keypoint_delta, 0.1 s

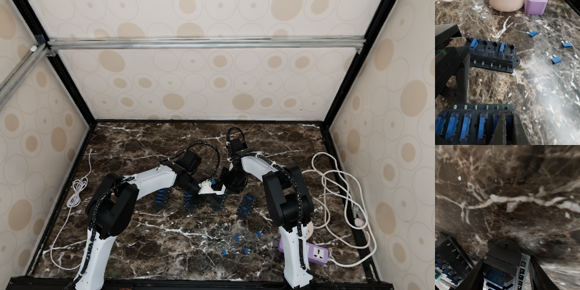R 16 904 489, -40 92 0, 88 39 -28, 49. L -13 884 422, 74 63 -24, -28 -3 -96, 7. Camera 929, -1 79 62, 100 1 0

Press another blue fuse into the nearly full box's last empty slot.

R500500500505502499495497502 L499502499495503491501504514
